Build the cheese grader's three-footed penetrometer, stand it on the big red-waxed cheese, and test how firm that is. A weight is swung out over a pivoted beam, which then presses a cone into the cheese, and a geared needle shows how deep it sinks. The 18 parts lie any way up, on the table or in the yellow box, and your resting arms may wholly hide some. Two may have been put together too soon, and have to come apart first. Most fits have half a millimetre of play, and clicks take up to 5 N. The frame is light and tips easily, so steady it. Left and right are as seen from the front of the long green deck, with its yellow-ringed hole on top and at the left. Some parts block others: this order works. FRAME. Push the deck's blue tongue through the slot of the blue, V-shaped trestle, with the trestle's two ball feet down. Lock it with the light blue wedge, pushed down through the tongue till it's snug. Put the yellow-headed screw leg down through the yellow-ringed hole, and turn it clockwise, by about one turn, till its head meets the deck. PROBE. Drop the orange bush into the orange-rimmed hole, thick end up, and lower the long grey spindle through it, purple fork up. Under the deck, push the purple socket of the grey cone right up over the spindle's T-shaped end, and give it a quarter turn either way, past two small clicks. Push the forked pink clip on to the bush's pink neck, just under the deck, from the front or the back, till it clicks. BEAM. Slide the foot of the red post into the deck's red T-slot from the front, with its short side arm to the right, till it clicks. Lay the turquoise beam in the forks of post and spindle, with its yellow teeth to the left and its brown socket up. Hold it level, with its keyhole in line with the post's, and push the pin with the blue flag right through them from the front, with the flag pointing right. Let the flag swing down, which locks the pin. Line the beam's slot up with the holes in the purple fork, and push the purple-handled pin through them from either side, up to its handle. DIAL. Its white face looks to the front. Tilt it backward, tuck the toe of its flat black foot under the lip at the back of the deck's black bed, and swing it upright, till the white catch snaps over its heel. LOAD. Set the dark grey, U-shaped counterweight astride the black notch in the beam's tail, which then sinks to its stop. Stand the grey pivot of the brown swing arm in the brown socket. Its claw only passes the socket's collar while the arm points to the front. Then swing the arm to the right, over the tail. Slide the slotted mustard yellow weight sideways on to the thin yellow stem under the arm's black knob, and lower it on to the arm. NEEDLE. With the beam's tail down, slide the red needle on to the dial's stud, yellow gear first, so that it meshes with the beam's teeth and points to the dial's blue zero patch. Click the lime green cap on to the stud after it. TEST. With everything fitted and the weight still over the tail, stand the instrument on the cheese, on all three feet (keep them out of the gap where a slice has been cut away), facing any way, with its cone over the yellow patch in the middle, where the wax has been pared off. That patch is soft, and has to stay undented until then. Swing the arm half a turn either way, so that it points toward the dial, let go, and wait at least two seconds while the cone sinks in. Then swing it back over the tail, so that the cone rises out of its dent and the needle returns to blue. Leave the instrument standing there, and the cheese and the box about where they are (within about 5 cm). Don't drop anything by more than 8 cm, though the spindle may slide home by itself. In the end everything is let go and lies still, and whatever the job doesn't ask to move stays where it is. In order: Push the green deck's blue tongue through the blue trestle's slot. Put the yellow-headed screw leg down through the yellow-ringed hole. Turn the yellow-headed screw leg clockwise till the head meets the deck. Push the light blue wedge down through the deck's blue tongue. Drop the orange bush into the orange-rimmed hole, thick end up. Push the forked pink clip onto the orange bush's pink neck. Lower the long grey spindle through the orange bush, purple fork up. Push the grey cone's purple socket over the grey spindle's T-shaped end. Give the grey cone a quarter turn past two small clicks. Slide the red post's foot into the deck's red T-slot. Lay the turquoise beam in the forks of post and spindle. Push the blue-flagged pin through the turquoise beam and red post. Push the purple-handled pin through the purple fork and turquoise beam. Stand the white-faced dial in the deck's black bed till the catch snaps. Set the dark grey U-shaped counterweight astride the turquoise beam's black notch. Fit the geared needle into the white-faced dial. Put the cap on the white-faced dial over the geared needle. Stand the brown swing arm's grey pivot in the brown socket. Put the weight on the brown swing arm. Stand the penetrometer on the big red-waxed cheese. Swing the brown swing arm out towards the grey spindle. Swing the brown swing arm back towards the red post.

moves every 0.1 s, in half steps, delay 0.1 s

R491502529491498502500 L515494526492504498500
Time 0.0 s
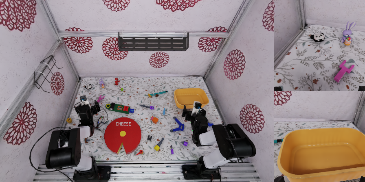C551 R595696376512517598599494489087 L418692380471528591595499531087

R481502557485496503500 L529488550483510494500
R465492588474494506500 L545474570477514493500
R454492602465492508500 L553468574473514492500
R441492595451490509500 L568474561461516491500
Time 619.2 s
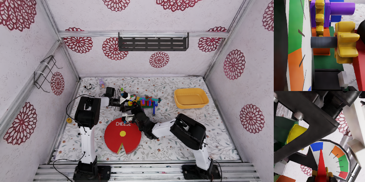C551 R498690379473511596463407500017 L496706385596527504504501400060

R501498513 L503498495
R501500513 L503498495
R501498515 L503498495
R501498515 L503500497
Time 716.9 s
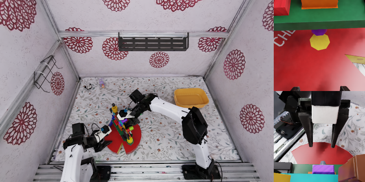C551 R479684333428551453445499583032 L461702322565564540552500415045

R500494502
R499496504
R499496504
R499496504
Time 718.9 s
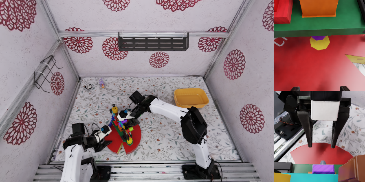C551 R478686333427550453445498583032 L461702322565564540552500415045

R502518499
R503518497
R503518497
R503520497
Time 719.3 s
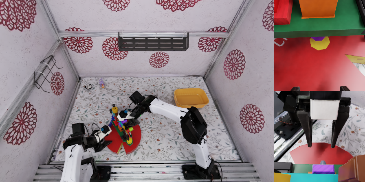C551 R478686333427549453445498583032 L461702322565564540552500415045

R503516497
R500510498
R502510499
R502510500
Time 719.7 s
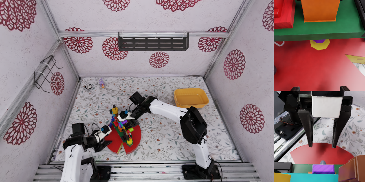C551 R478687333427548452444498583032 L461702322565564540552500415045

R502510500
R504510501
R504510501
R504508501
R504508501
R504510501
R502508500
R502508500
R502508500
R502508500
R502508500
R502508500
R502508500
R502508500
R502508500
R502508500
R502504500500500498514
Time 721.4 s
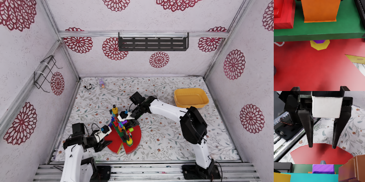C551 R478687333427548452444498583032 L461702322565564540552500415045

R500500500500500500509
R500500500500500500506
hold
hold
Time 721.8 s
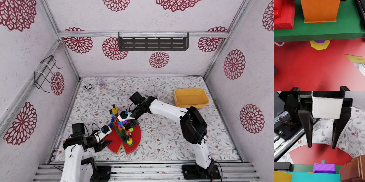C551 R478687333426547452444495582040 L461702322565564540552500415045

R503502497495502497500
R503502497495502495500
R503502497495502495500
hold
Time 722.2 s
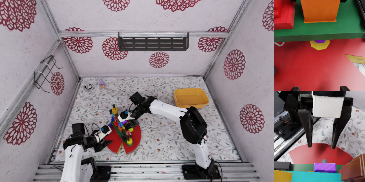C551 R478687333426547452443495582040 L461702322565564540552500415045

hold
R507496504498500500500 L501464504492496500500
R512490511502500500500 L502428509484490500500
R523484518 L507384524463476500500
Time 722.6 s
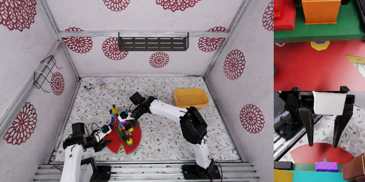C551 R479688332427548451444497583040 L461699323565565540552500415045

R528476521 L510370529441462499500
R534468529505500505500 L513380532420446500500
R538462529505498505500 L507398532407430503500
R537458525504498507500 L503416531406418509500
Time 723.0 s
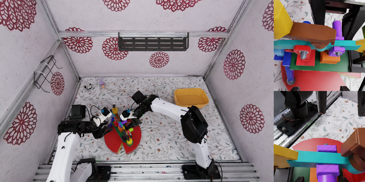C551 R482687335428549452444499583040 L464674331560572535562485423045

R536454523504496507500 L499424531410410514500
R545480517495504513500 L497434532418404518500
R555504513487512520500 L493438529427400524500
R586520501478524532500 L495444548444394520500
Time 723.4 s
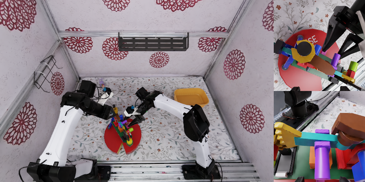C551 R488686338426548453445499584040 L468658340546585524585465460045

R603514499476534542500 L499452566461390518500
R601480499484536550500 L497480565472394516500
R588446502495536556500 L495504558477400517500
R551418500511526550500 L481540520473422518500
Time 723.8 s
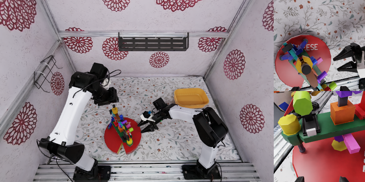C551 R508696334414532461463512592040 L471648351530592527594467507045

R530406497518518537500 L470562489471444520500
R507416504520510527500 L470552479477464517500
R500440510516506518500 L477534484487480513500
R500472510508504510500 L485510492498488510500
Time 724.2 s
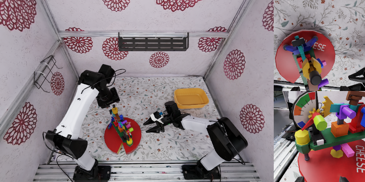C551 R513686332406519471471503596040 L470654351517596520591476535045

R502488509505502505500 L487506495500494508500
R503492507505502505500 L489506495500496508500
R503492507505500505500 L489506495499496506500
R503494505 L491504496499498506500
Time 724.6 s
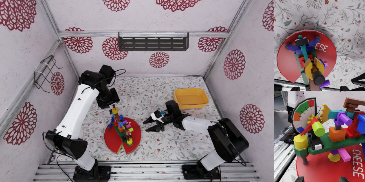C551 R513684332406518472472501596040 L469655351515597520590478538045

R503494505 L495504497
L495502497
L497502495
L499502496
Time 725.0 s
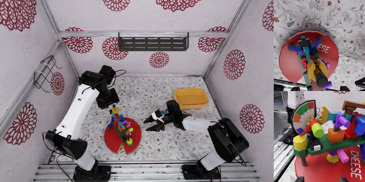C551 R513683333405516473472499596040 L468655351513597521590480539045

hold
hold
hold
L502512500496500501488
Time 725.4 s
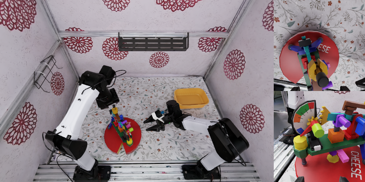C551 R513683333405516473472499596040 L468655350513597520590480539045

L503524503491498502488
L505522503491498502493
L506524508
L506528512
